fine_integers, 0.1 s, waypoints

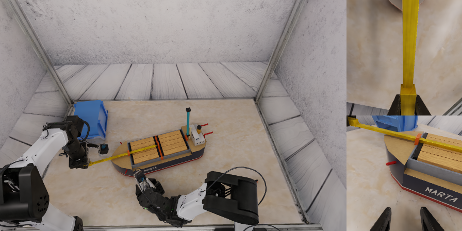R 196 77 62, 73 53 -43, 61 -79 6, 43. L 268 323 103, 1 2 -100, -95 -30 -1, 16. Camera -136 -49 865, 66 -1 -75, -2 -100 -1
19649,7730,6206,-22842,-8263,-14767,4259,26826,32284,10284,-25165,18514,92,1576

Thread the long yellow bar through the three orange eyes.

19599,7739,6175,-22892,-8207,-14627,4290,27462,31081,10296,-25234,18560,143,0
